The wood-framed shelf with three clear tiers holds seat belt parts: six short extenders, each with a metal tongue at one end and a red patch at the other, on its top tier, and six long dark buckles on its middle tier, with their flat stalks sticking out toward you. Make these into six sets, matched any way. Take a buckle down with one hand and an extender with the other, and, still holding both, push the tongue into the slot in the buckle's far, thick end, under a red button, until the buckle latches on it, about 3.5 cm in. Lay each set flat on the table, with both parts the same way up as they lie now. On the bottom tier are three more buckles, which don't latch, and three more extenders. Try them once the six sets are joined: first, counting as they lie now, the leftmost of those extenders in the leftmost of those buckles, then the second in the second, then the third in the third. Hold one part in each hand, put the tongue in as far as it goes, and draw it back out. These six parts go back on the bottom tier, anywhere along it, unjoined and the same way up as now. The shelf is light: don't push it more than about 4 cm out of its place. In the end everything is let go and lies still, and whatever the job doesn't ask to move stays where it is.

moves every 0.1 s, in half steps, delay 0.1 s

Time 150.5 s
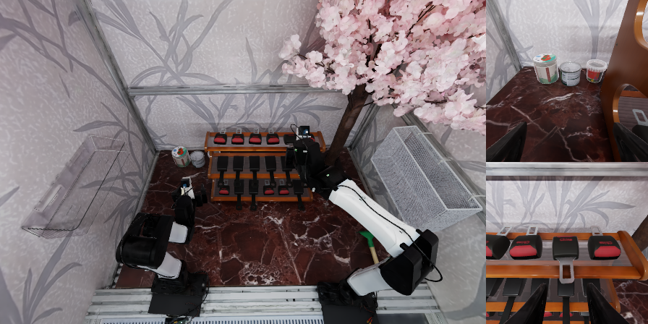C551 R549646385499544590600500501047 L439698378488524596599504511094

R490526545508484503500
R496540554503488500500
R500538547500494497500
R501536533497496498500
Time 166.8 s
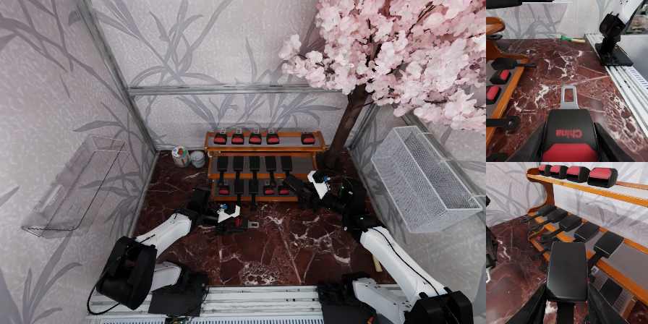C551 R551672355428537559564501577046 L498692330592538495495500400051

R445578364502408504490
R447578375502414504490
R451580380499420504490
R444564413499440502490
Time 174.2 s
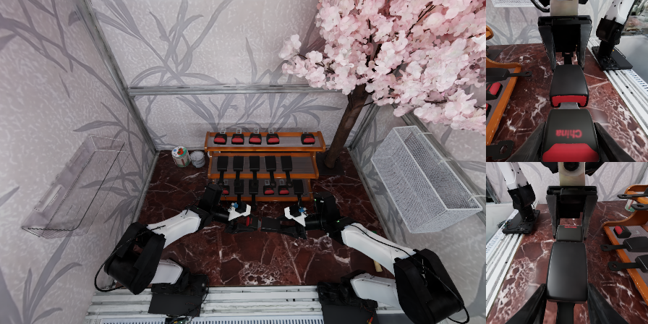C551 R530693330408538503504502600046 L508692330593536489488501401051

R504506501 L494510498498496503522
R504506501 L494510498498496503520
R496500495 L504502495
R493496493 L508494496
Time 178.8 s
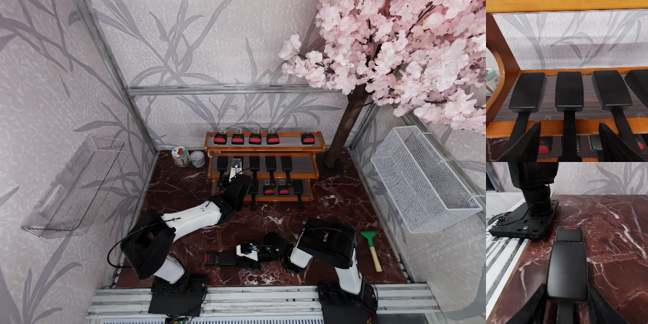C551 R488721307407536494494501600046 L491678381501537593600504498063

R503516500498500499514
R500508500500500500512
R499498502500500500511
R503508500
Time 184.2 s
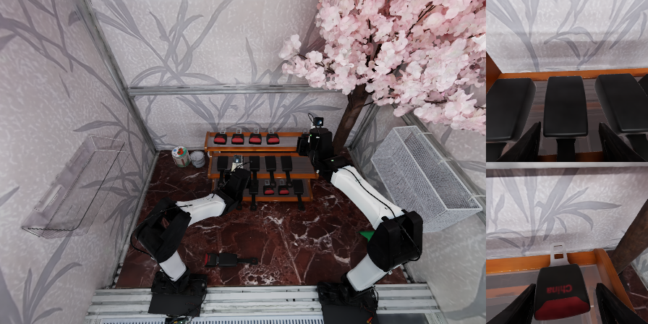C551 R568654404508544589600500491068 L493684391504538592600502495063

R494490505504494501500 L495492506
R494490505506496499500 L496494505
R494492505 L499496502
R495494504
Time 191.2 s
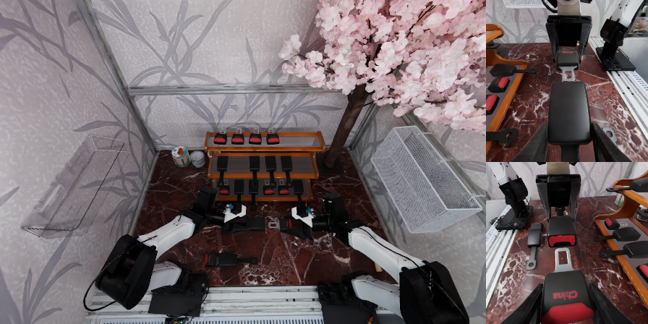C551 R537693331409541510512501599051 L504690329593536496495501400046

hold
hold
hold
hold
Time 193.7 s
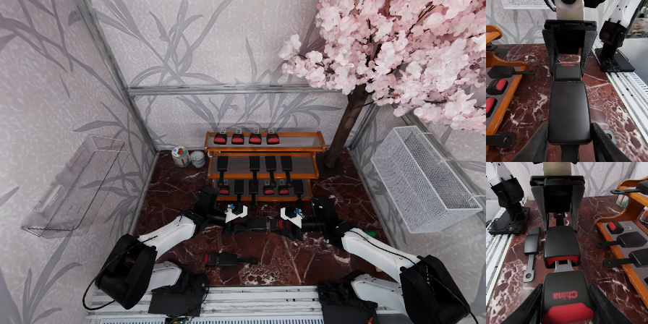C551 R528693331410542511513500599051 L506690329593536495494501400046

R482478497507490510490 L517486500505506494490
R482478497507490510490 L517486500506506495490
R482478497507490510490 L517486500507506493490
R482478497507490510490 L517486500507506493490
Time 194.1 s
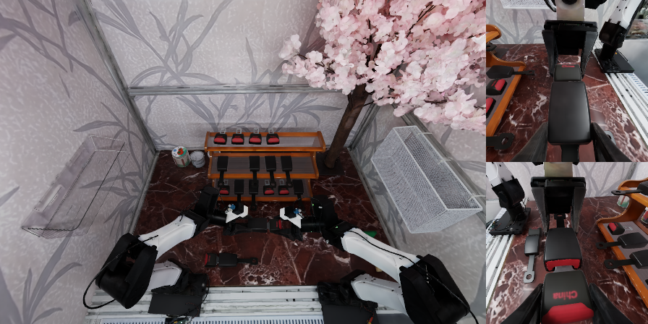C551 R527693330410542511513501599051 L506690329593536494494500400046

R490490500505494506490 L510494503504502498490
R496502505502498501490 L505502506502500501490
R505508506498502499490 L499508509500498503490
R514516508496504495490 L490512510499494504490
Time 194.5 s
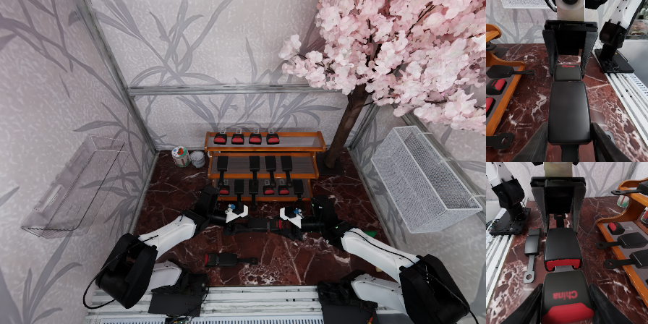C551 R527693330410542511513501599051 L506690329593536495494499400046

R514516508496504495490 L491512509499494504490
R510516503496504495490 L493512507499496504490
R510516503496504495490 L494512505499496504490
R510516503496504495490 L494512505499496504490
R510516503496502495490 L494512505499496504490
R509516504496502495490 L494512505499496504490
R508514503496502495490 L495510506
R508514503495504496490 L495510506
R509514501495504496490 L494510505496496505490
R508514503495504496490 L496510505496496505490
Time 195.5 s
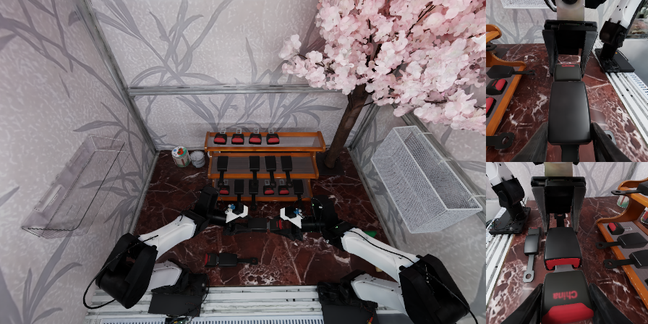C551 R528693331410542511512500599051 L506690329593536495494500400046

R509514501495504496490 L496510505496496505490
R508514503495504496490 L496510505496496505490
R509512501495504496490 L495510506498496503490
R508512503495504496490 L495510506498496503490
R509512501495504496490 L496510505
R509512501495504496490 L496510505498496503490
R507512500495504496490 L496508505498496503490
R507512500495504496490 L495508504498496503490
R507512500495504496490 L495510504496496505490
R506512502495504496522 L495510504498496503490
R506512502495504496522 L495508504498496503490
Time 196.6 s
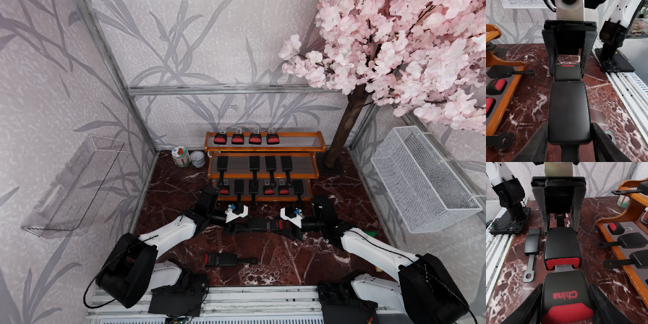C551 R528693331410542511512500599052 L506690329593536495494500400046

R506512502495504496519 L495508504498496503490
R495502496 L504496501
R492494497 L508490499502504497490
R494492498 L508488499504504495490
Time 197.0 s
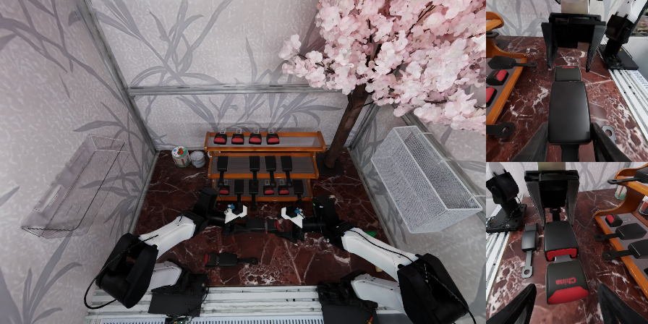C551 R530696331412545513516503599072 L504693330592539497498497400046

R504484495496500499500 L519496511512498494490
R513476492491502496500 L531502525519490491490
R522440518492522494500 L574506507516480485490
R524400549496542495500 L613500488514470478490
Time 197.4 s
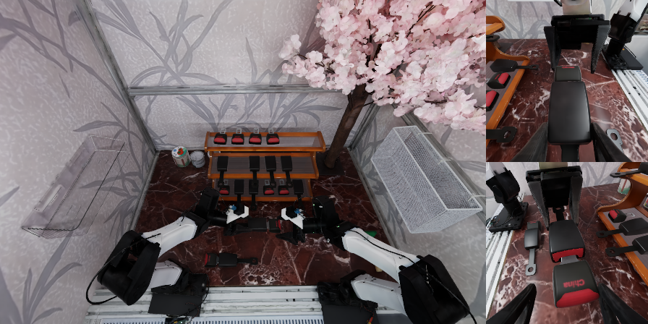C551 R531696330413547512517507598072 L507695330592538499499501400046

R522368585502566497500 L640498460510470475490
R521358607502586497500 L649492457509468474490
R520364613501592498500 L645492459507470473490
R520368613501594498500 L642496457506472475490
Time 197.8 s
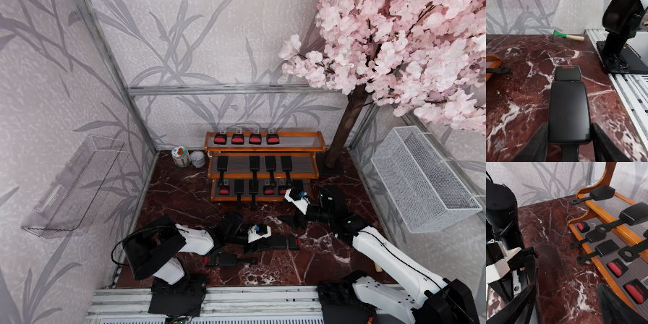C551 R533676342421548538544502590072 L527706314592540499499500400046

R524378621502594501500 L618492467507478473490
R523390628503594502500 L596486473508486471490
R525412636503594502500 L557488489507492473490
R525422639505592504500 L535494496506496477490
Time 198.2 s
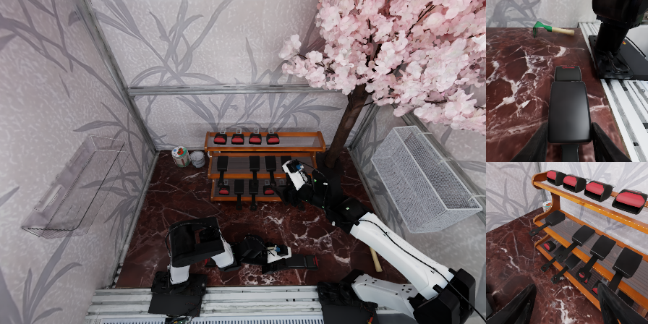C551 R533658359442547567576500565072 L542716302591541499499500400046

R526436642506590502500 L523494499505498479490
R526446642506588502500 L520494497504500481490
R519454624506576502500 L514500498504500488490
R514460607508564503500 L510506497502498494490
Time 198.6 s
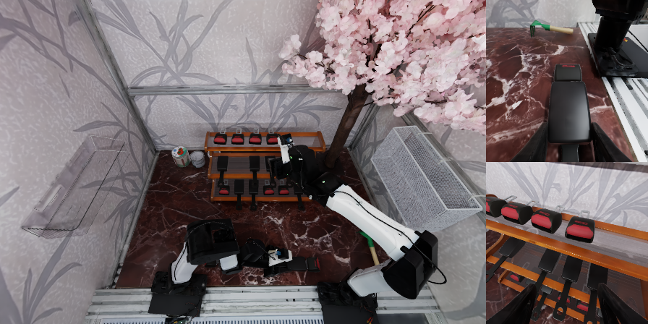C551 R532651381474548584595498530072 L544720301593538499498501400046

R504462572508542506500 L507502497
R496458549510524507500 L506502499
R497462525509514509500 L504500501
R499466512508508506500 L504500501
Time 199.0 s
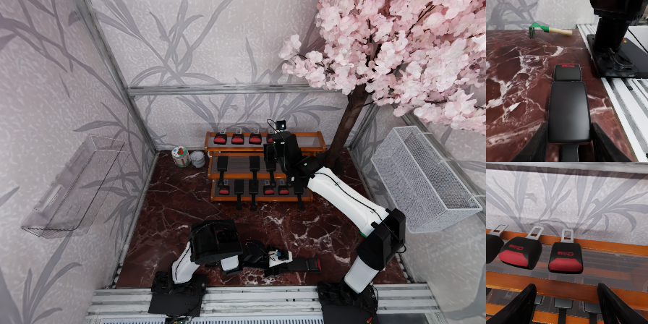C551 R532649393490547588599498512072 L544720301593536498498501400046

R501474506506506505500 L504500501
R500478503506506505500 L504500501
R499476504506506505500 L503500502
R499476504506504505500 L502500504
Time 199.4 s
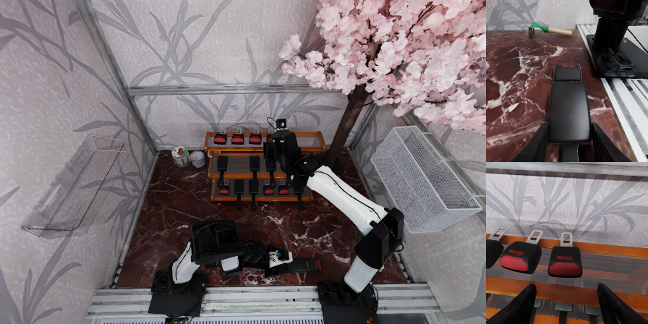C551 R532648394491547588599498511072 L545720300593536499498501400046

R499480504506504505500 L502500504
R500488503
R499492502
R498494503
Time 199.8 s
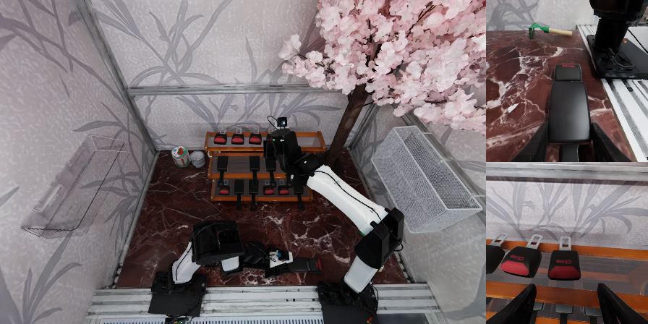C551 R532646394493545589600499509072 L545720300593536499498501400046

R498494503
R498494503
R499496502
hold
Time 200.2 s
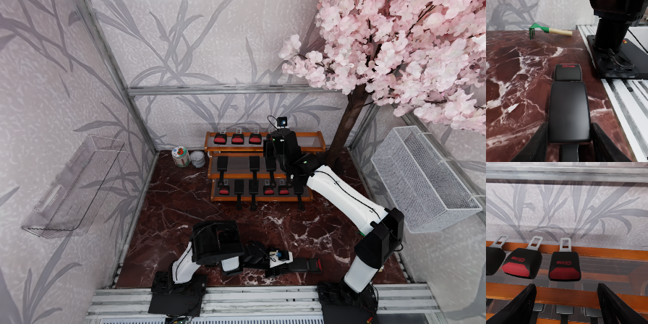C551 R532645394493544589600500508072 L545720300593536499498501400046

hold
hold
hold
hold
L499500502500500500514
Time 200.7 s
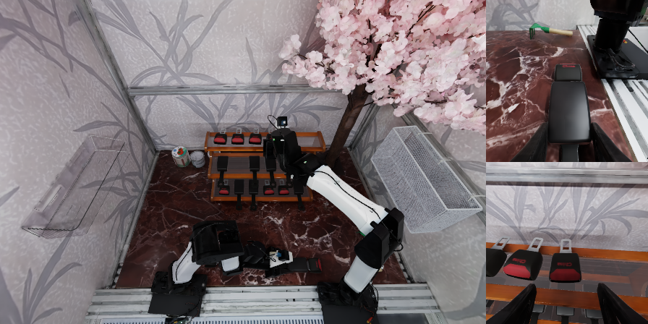C551 R532645395492544590600500508072 L545720300593536499499501400046

L499500502500500500512
L499500502500500500511
hold
L498504499
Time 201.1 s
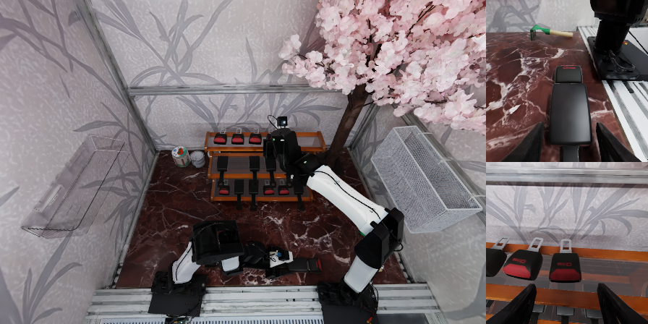C551 R532645395492544590600500508072 L545720300594535500499501400057

L498504499
L486498502499498509500
L474494506497496515500
L447468536495476516505
L425446567497456515505
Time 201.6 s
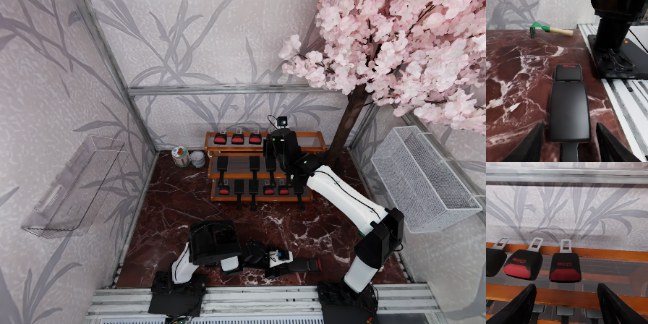C551 R532645395492544590600500508072 L544719301593537500500501400058

L400444608499432514500
L384456633498416516500
L371470641496408519500
L365476639495406521500
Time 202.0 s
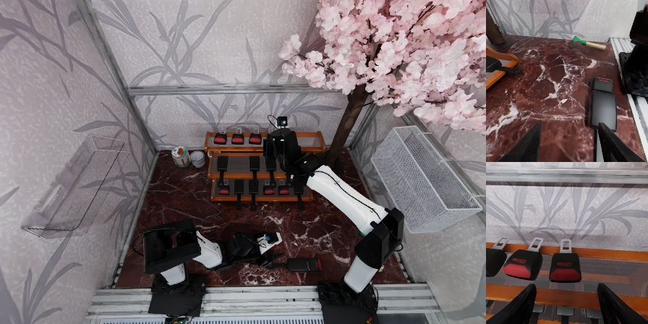C551 R532645395492544590600500508072 L532704317589536530531502405061

L363474635494408518500
L361472631494408518500
L365464632494408515500
L372448629496410512500
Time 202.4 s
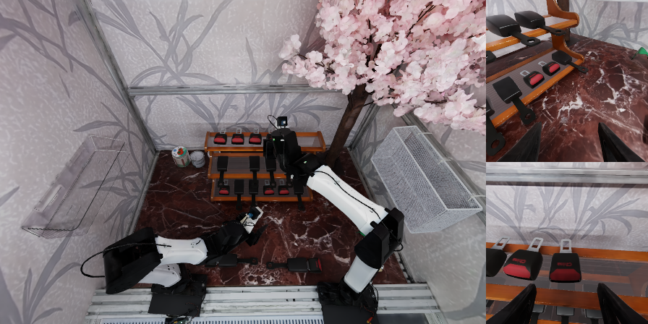C551 R532645395492544590600500508072 L514694339565538566571503429061

L375444625497414508500
L374448619497418508500
L376454613496430505500
L380462611498440503500
